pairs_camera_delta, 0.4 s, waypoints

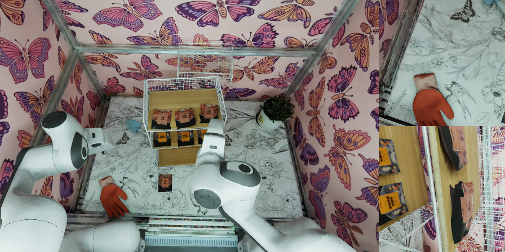R 84 40 769, 14 -51 85, 9 -85 -52, 78. L -393 118 863, -1 49 87, 95 -27 16, 78. Camera 1133, 1 -49 -87

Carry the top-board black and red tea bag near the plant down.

R: position x=-11 y=-60 z=+78 rotation rx=+0.1 ry=-0.1 rz=+0.8 | L: position x=+0 y=+0 z=+0 rotation rx=+0.0 ry=+0.1 rz=+0.1
